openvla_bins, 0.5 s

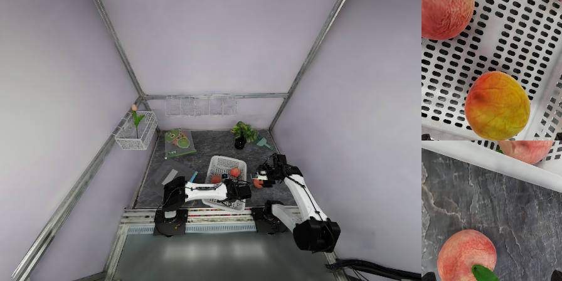R 328 241 785, -30 36 88, -3 -93 37, 90. L 106 338 743, 6 38 92, 99 -17 1, 90. Camera 884, 0 -64 -77

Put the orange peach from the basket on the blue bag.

114 118 125 124 131 115 255 128 136 142 128 128 128 255
